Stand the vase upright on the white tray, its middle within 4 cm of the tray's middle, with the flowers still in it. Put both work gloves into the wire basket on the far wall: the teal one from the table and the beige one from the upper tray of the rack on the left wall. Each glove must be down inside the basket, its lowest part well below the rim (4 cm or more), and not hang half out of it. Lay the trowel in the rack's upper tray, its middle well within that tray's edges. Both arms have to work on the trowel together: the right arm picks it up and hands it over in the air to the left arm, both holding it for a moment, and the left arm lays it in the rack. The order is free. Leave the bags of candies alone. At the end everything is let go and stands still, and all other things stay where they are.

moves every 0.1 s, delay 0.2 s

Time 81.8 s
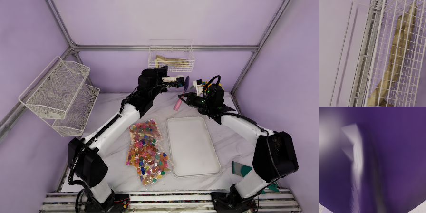C550 R527635382418523553547579539021 L509600387541511590525594478050

L503524477483495474500
L504524477484495474500
L504525476484495474500
L504524476484496474500
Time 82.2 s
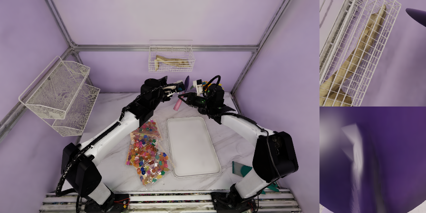C550 R527635382418523553547579539021 L510609378542518589545581463050

L503524475484495474500
L503523474484495474500
L504524474484495475500
L504525475483495475500
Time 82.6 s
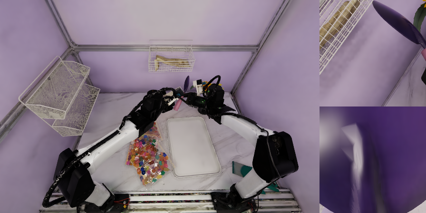C550 R527635382418523553547579539021 L512620368544524587564559451050

L503527476483495475500
L503528477483495475500
L505527482483495475500
L508524487483494475500
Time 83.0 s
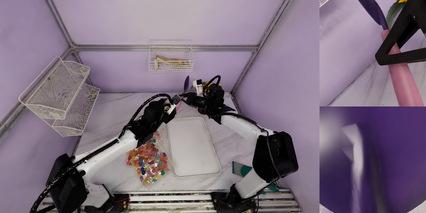C550 R527635382418523553547579539021 L513629360546529584575538445050

L514523502484494475500
L520523513485495477500
L517520516490496483500
L519521520493498490500
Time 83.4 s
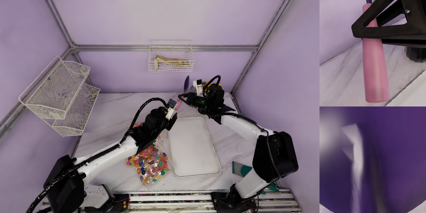C550 R527635382418523553547579539021 L516634357549530582584511446050

L518511522497499494500
L518505525499500495500
L515504524500500497500
L509504518
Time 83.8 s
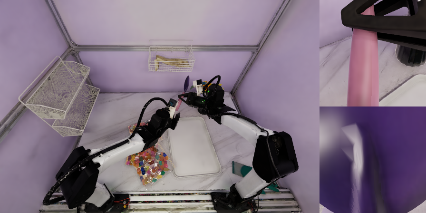C550 R527635382418523553547579539021 L521640362550532581585502447050

L508505515
L508505514
L509506515
L509508515
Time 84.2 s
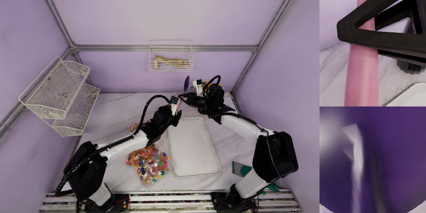C550 R527635382418523553547579539021 L523640366550531581585501447050

L508509515
L508508515
L507508514
L505507512
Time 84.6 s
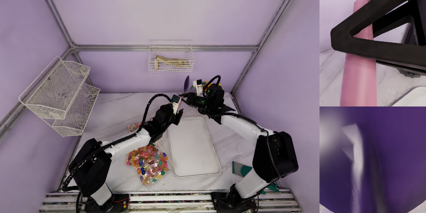C550 R527635382418523553547579539021 L525641368550531581585501447050

L504506510
L503506508
L503506508
L503507508
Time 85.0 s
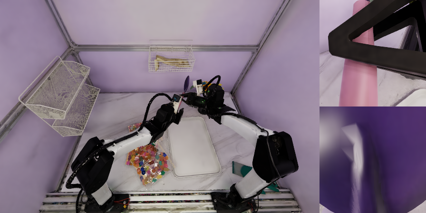C550 R527635382418523553547579539021 L525641369550531581585501447050

L503507508
L502506506
L501504503
hold
L501498501
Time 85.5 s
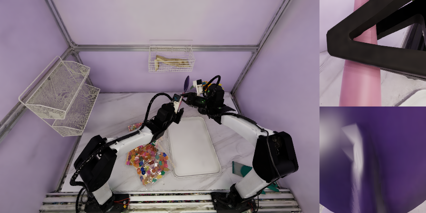C550 R527635382418523553547579539021 L526644371550532581585501447050

hold
hold
hold
hold
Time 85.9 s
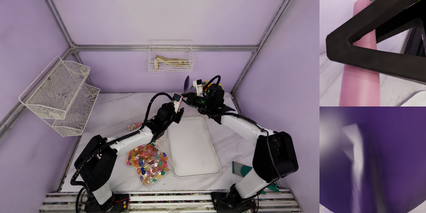C550 R527635382418523553547579539021 L526643371550531581585500447050

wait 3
L497501501500500500460
L495501503500500500460
L497501501500501500468
L500501498500501500475
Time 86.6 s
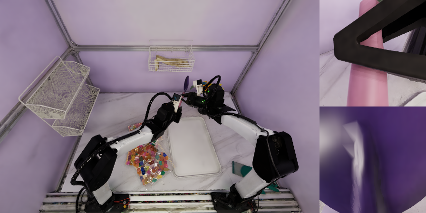C550 R527635382419523553547579539021 L525643372549531581585501448026

L500501498500501500475
L500501498500501500475
hold
hold
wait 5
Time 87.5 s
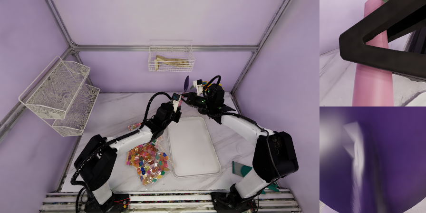C550 R527635382419523553547579539021 L525643372550531581585501448026

hold
hold
hold
R508498495499500500540
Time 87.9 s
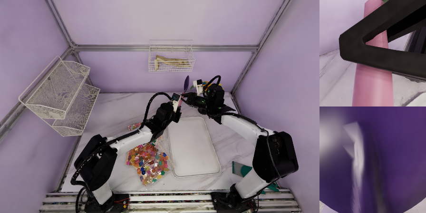C550 R527635382419523553548579539021 L525643372550531581585501447026

R516496490499500500540
R526494481499499500540
R535491473500499499533 L498496501
R534488471501498498528 L498494502
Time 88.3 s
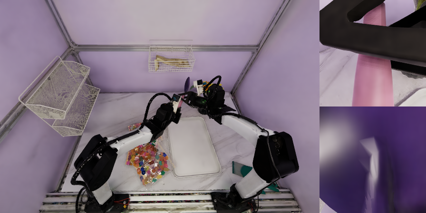C550 R531635380419523554547579538071 L525645371551533579584500446026

R531492468501496494513 L484490501499496500490
R528501466499494490500 L469487500496495501490
R528511464497493486500 L457483498495495501490
R520513470496493489500 L464483498496496500490
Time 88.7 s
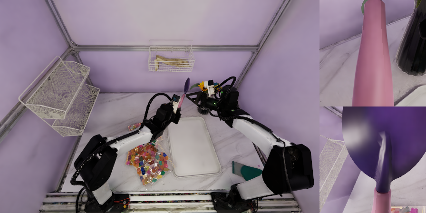C550 R541630374419523554550576542091 L523645371550535579585501447026

R516517470496492488500 L466487496495496500490
R514518469497492487500 L466494495493497501490
R517517467499491485500 L461496493491496502490
R513509472500493488500 L467495495493496501490
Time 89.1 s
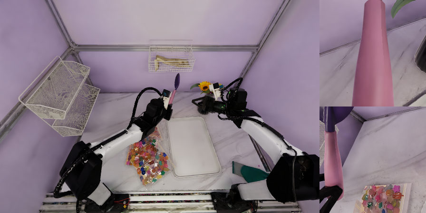C550 R548636368420534549556571543091 L511639371545537581587499451026

R512509471500492488500 L467492495494496501490
R512513470500491487500 L466493495494496501490
R516517467499491486500 L459491495493495501490
R513512472499493489500 L468490496495496501490
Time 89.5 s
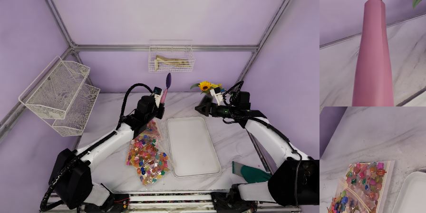C550 R553641361422545544563562547091 L497637371540544580590497457026

R512512472499493488500 L469486496496496500490
R513514471499492487500 L469484496496496500490
R517517468499492485500 L462479497496495500490
R514513473499493488500 L469478499498496500490
